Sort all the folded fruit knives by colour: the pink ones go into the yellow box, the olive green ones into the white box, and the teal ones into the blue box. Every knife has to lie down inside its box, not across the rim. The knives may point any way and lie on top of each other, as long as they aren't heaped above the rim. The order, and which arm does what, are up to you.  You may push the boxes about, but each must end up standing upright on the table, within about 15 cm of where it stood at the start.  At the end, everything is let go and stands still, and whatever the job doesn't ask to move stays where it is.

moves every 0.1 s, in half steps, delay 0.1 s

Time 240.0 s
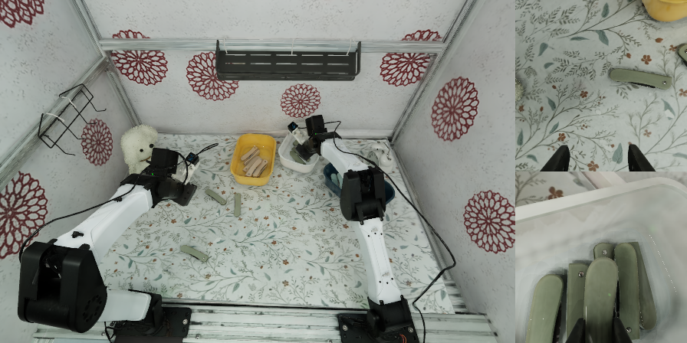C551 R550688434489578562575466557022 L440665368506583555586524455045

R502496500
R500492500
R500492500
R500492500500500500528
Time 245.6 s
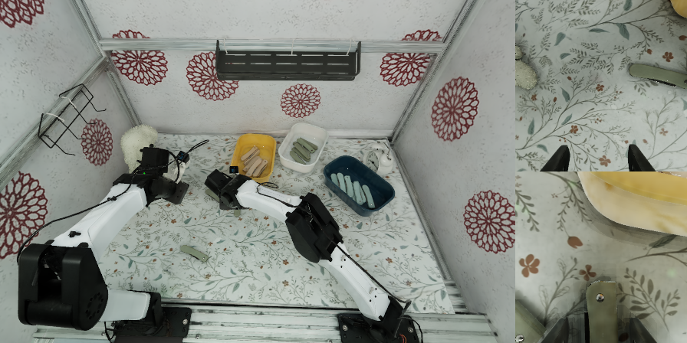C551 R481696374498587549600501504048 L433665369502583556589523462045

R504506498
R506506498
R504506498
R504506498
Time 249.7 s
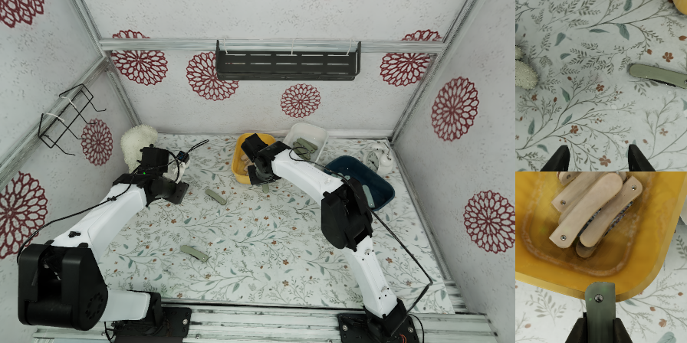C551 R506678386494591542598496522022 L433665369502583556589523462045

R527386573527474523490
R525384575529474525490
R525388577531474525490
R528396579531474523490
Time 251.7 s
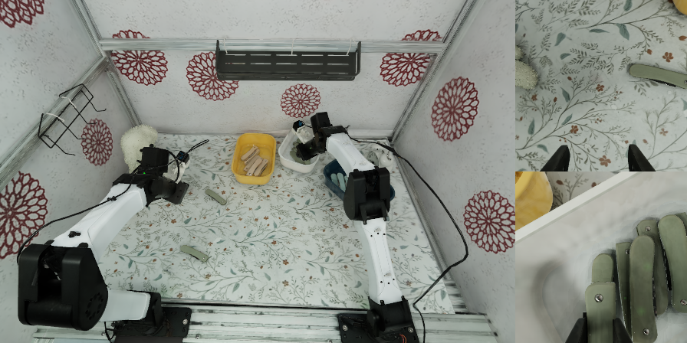C551 R545687424468584544584504554022 L433665369502583556589523462045

R487456531525490511490
R486446535527490511490
R485452531525490511490
R485456529525492511490
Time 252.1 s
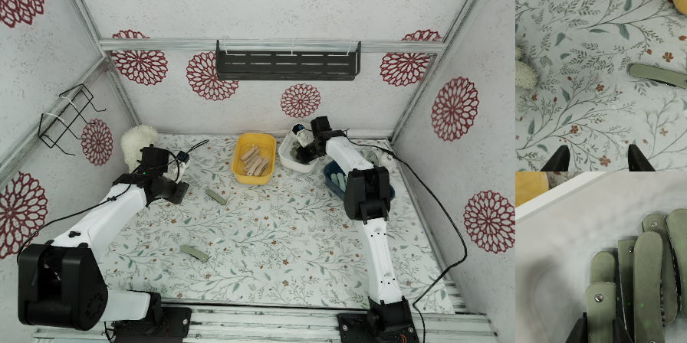C551 R545690424466583545583503556022 L433665369502583556589523462045

R487460527523492511490
R487452525521492511490
R487444525521492511490
R487444523518494509490
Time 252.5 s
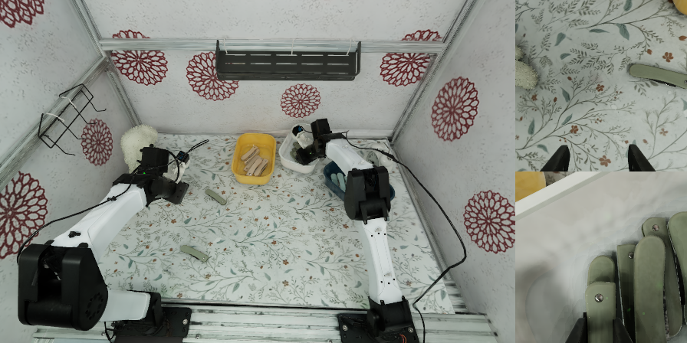C551 R545692425465582546582503557022 L433665369502583556589523462045

R487444523518494509490
R487444523518494509490
R487444523518494509490
R489446521518494509490
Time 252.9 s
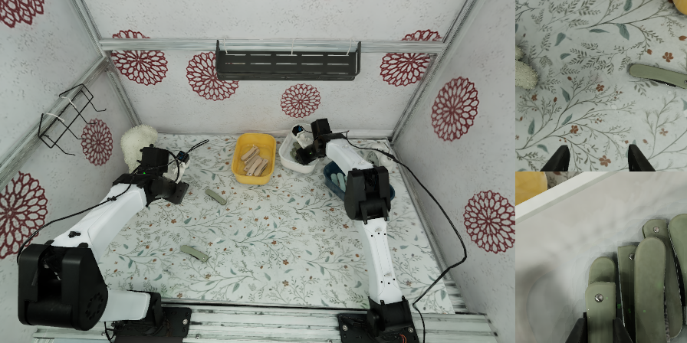C551 R544692425464581546582503557022 L433665369502583556589523462045

R493450518516496507490
R495456512512498503490
R498462506508498502490
R498466504506500502490
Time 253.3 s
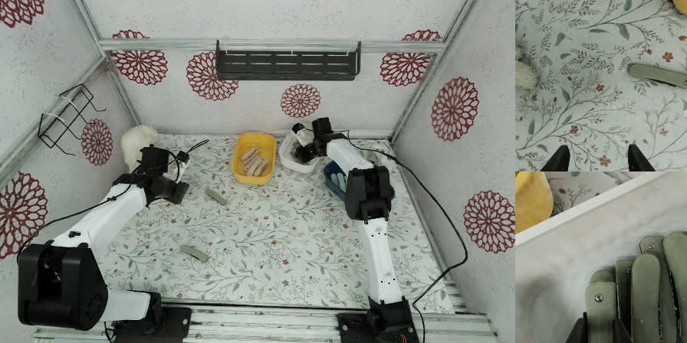C551 R544690427461578549581503559022 L433665369502583556589523462045

R498470502
R500480502
R500494500
R500506500
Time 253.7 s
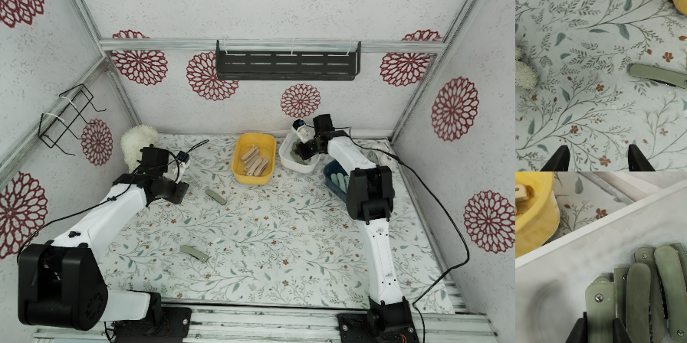C551 R543685428460576552580502560022 L433665369502583556589523462045

R500510498
R500510498
R502510498
R500510498
R500510498
R502510498
R502508498
R500508498
R500508498498500498527
R500508498498500498527
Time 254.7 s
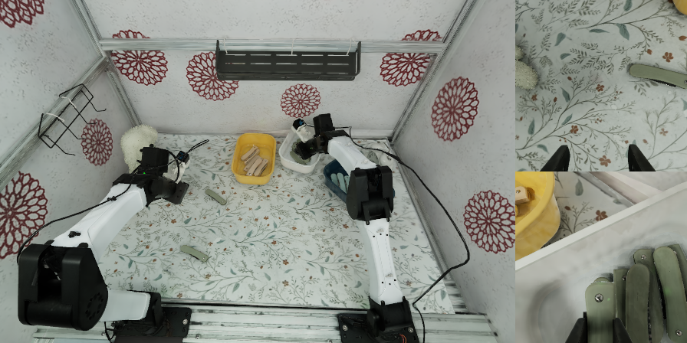C551 R543685428460576552580502560024 L433665369502583556589523462045

R502492494498500498523 L500500498
R501476488 L500502496
R487454475 L500500492
R472432465500496498500 L498502490
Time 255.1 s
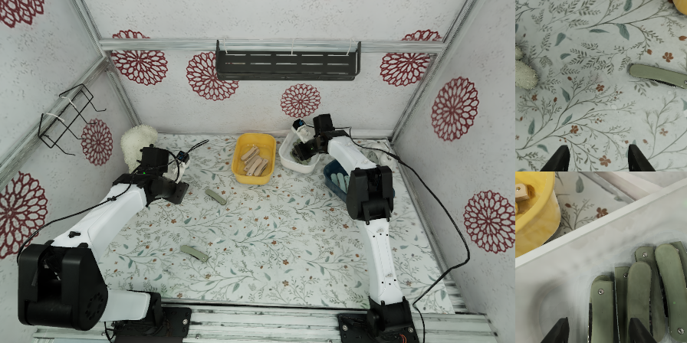C551 R543685427460577551580502559048 L433665369502583556589523462045

R456422456502494498500 L497504486
R436422453504492498500 L497508482
R424444447500492498500 L499514480
R422464447498494498500 L499518476
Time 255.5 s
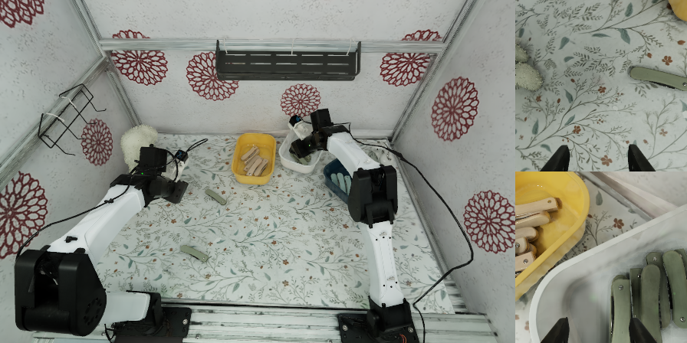C551 R537675422459576550579501562048 L433663368502581558589524462045

R428478449496496498500 L499520476
R434480451498496498500 L499520474494500502500
R434472455500496498500 L499520476
R430468457 L497520476
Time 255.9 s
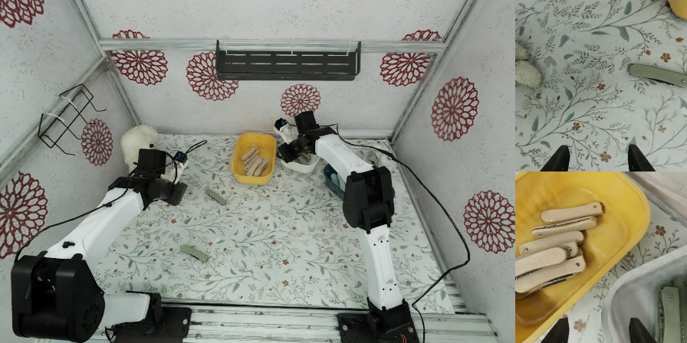C551 R524674413457578546575503566048 L433663367502581558589524462045

R428466457504496498500 L499520476494500500500
R426470455 L499520476494500500500
R428472457504496498500 L497520476494500500500
R428474459502498498500 L497518476494500502500
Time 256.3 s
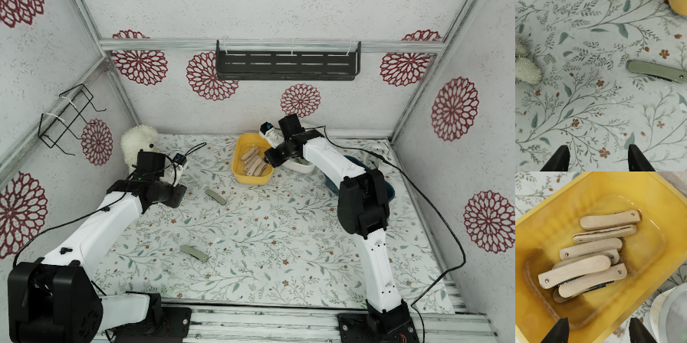C551 R511672406456578544573502569048 L432663365502581558590524463045

R430476461502498500500 L497520476494500502500
R430476461502498500500 L497520476492500500500
R428476461504496500500 L497522474492500500500
R426476463 L497522476492500500500
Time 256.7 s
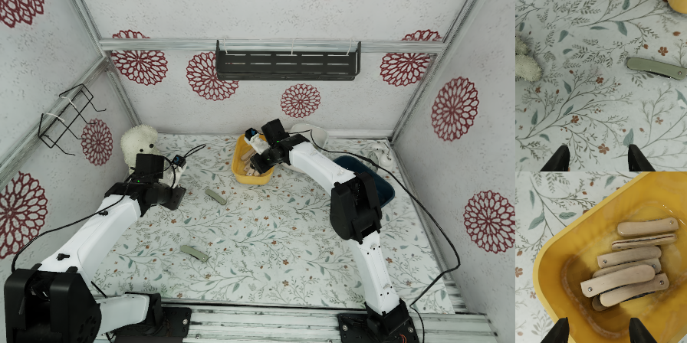C551 R499672399455579541570503571048 L432662363502581559590524463045

R424478463506496500500 L499520474494500500500
R424482465 L499520476494500500500
R426496465502496500500 L499520476494500500500
R428508467 L499520476492500500500
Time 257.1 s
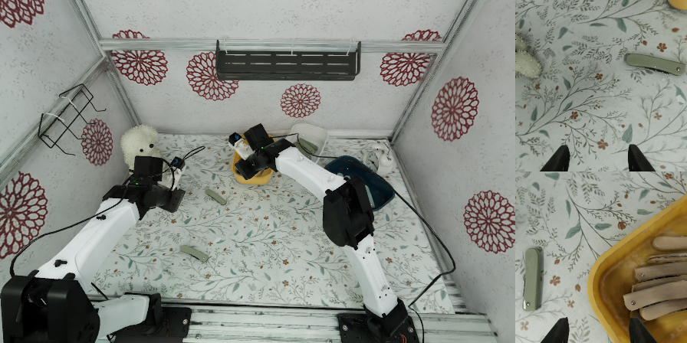C551 R486669392452578541567502575048 L432662361502581559590524463045

R429526469500498496500 L499522476492500502500
R430546467498498494500 L499522474492500502500
R433564469496496494500 L497522474492500502500
R437570471498496494500 L499522474494500500500
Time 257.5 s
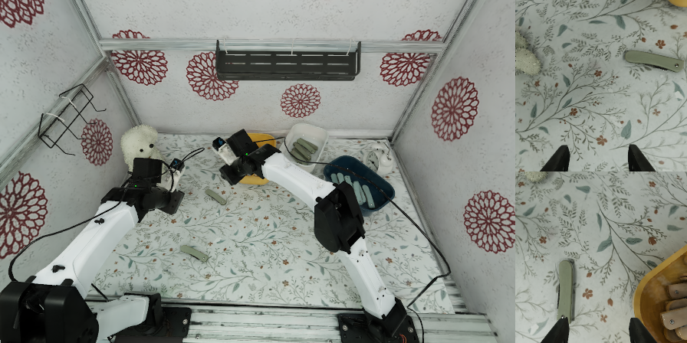C551 R474669385450577539563502577048 L432662359502581558590524463045

R443574479 L499522476494500500500
R445574484502498498500 L499522476492500500500
R458578492 L497520478492500502500
R470586497502498498500 L497520480494500502500
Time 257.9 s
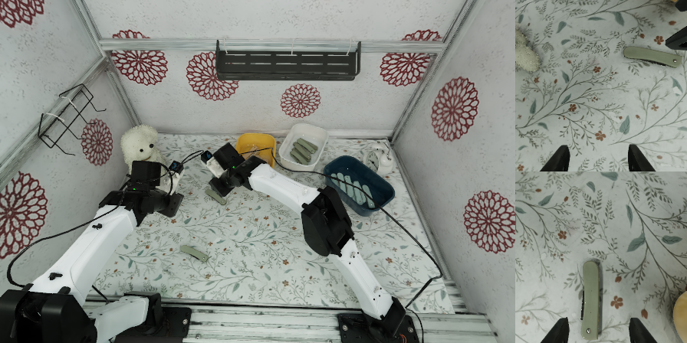C551 R466677380450578537561502579048 L432662358502581559590524463045

R482584501 L499520480494500500500
R488564505 L499522482494500500500
R490554504 L499522484492500500500
R490548504 L499522484492500500500
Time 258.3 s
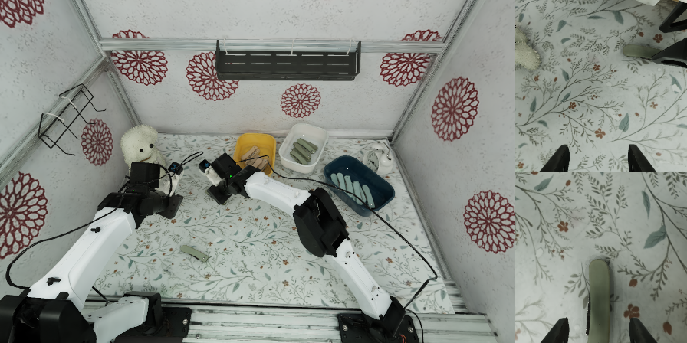C551 R463686379450579536560502580048 L431662356502581559590524463045

R490552502 L499522484492500500500
R494556500 L499520484494500502500
R496556500 L499520484494500500500
R496554500 L499520486494500500500
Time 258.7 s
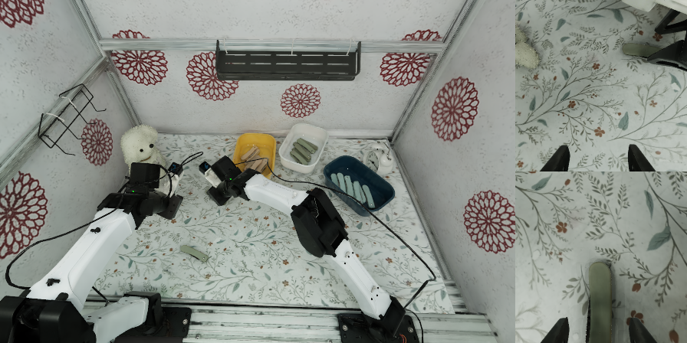C551 R462689379449578536560502580048 L431662356502581559590524463045

R494552500 L499522486492500502500
R496552498 L499522486492500500500
R496548498 L499520488494500500500
R498542498 L500512492
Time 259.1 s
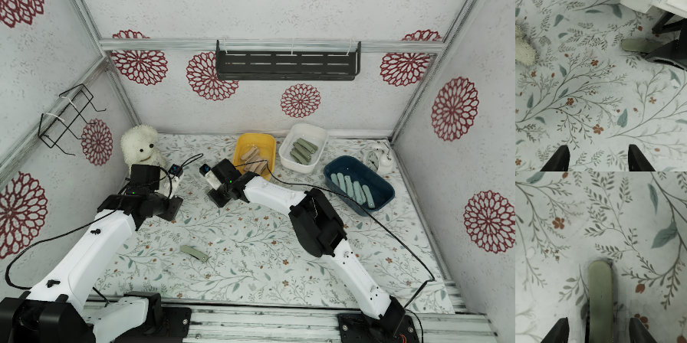C551 R462692379449578537560502580048 L431664355502582557590524462045

R498536500 L500504496
R498534500
R498534498
R500534498
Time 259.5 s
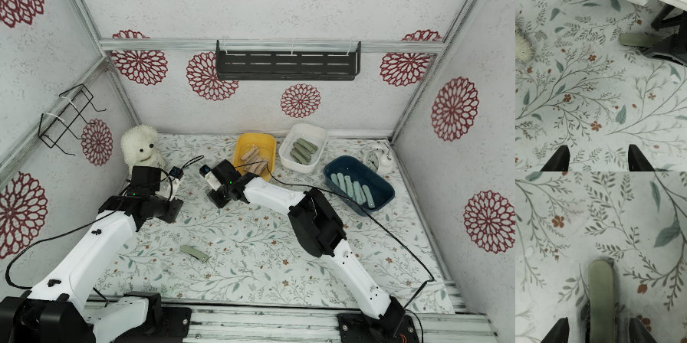C551 R462693379449577537560502580048 L431665354502583556589523462045

R500530498
R500520498
R500508500
R500504500
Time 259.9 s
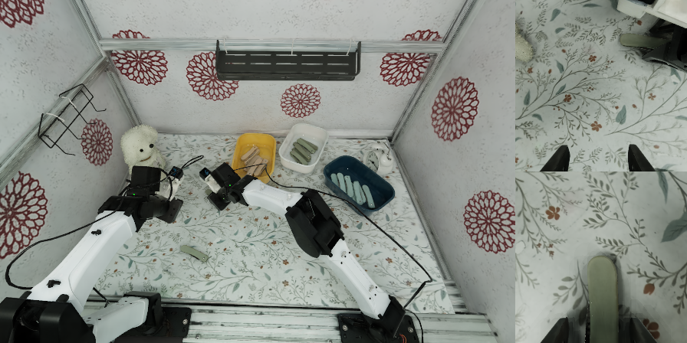C551 R462696379450578537560501580048 L431665354502583556589524462045

R502504498
R502504498
R502504498
R502504498
R502504498
R502504498
R502504498
R502504498
R502504498
R502504498498500500460
R502504498498498500460
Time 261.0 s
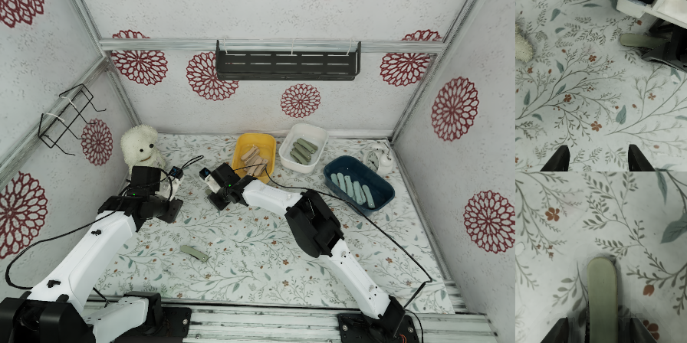C551 R461696379450578537560501580048 L431665354502583556589524462045

R504502500500500498471
R506502500498500498479
R510486498498500498479
R514470495498500498479
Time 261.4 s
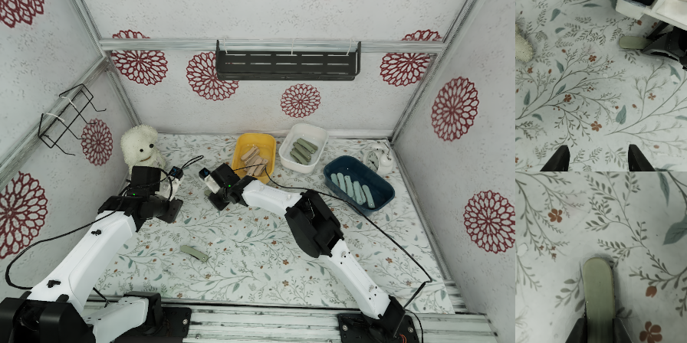C551 R461696379449578537560501580022 L431665354502583556589524462045

R520444491502500496490
R530416489504502494490
R540392492508504492490
R542368502512504495490
R543354516518502499490
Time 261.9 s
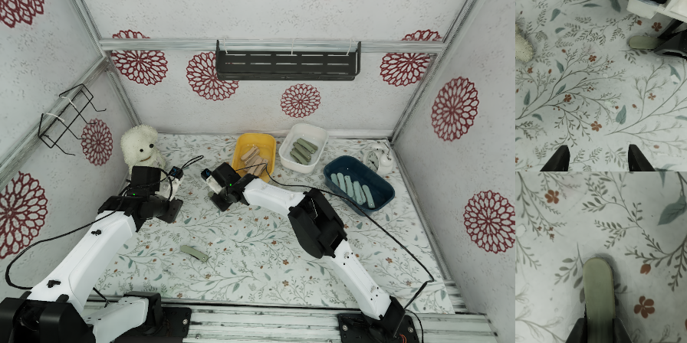C551 R465694376455582536561499579022 L431665354502583556589524462045

R549348528522502501490
R562360539522504501490
R570374545522504499490
R574388547522504499490
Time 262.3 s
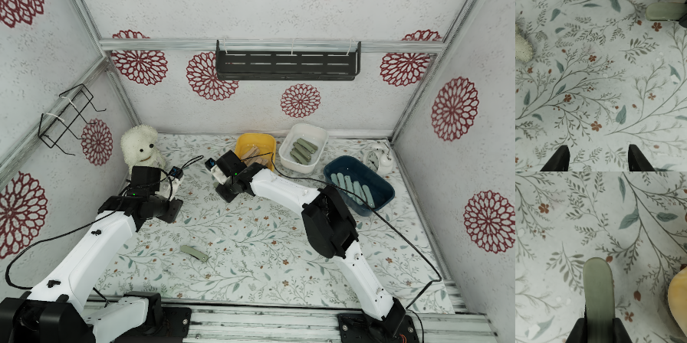C551 R471682378458581540562494578022 L431665354502583556589524462045

R574396549522502497490
R572402551522500499490
R571402555524500499490
R571406555524500499490
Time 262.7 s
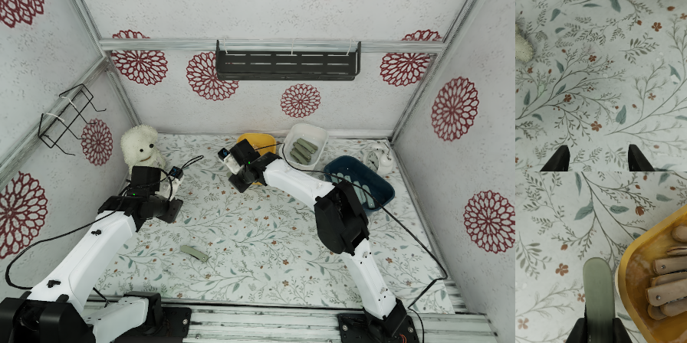C551 R483677386463582544564488576022 L431665354502583556589524462045

R571408555524500501490
R571412557526500501490
R569414559526500501490
R565414563528500501490
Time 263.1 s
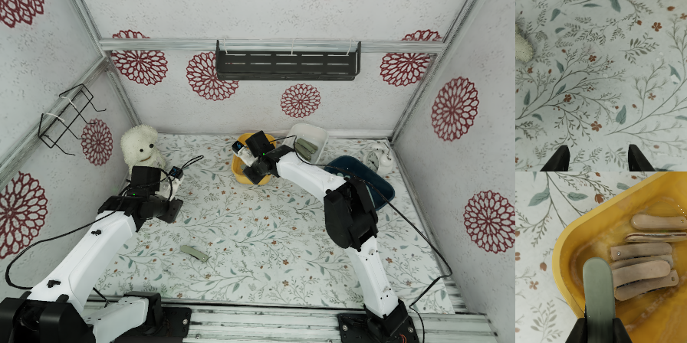C551 R498676394469582548565482573022 L431665354502583556589524462045

R563412565530498503490
R563414567530498503490
R563418569530498501490
R561420569532498501490
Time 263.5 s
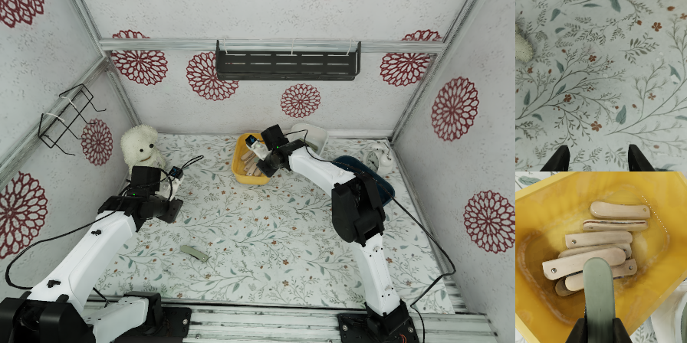C551 R510675403473581552566476571022 L431665354502583556589524462045

R559424571532498501490
R557430573530498501490
R559438573530498501490
R560446577528500499490
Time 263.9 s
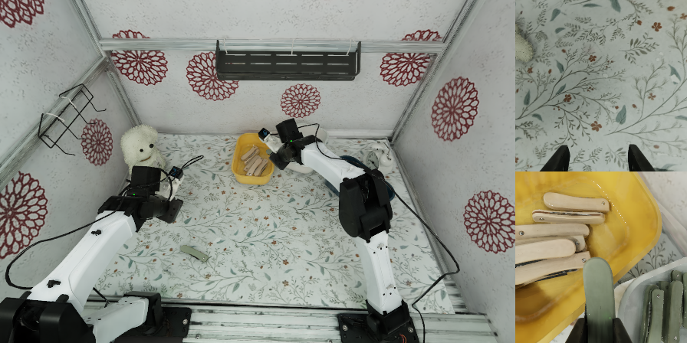C551 R522673411477578558567469568022 L431665354502583556590524462045

R556454580528498499490
R554460580528498499490
R556462580528498499490
R554458580528498499490
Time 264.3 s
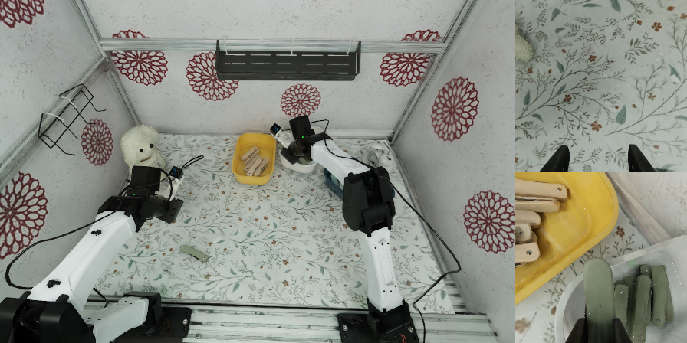C551 R533675420481576563567463564022 L431665354502583556590524462045

R554456584530498499490
R552458584530496499490
R550462582528496497490
R548470582528496497490
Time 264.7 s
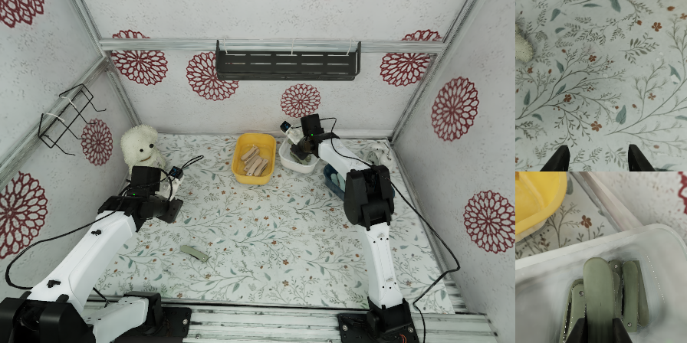C551 R542678428485573567567458561022 L431665354502583556590524462045

R546474580528496497490
R527466561526496499490
R519468557524496501490
R513466555526496501490
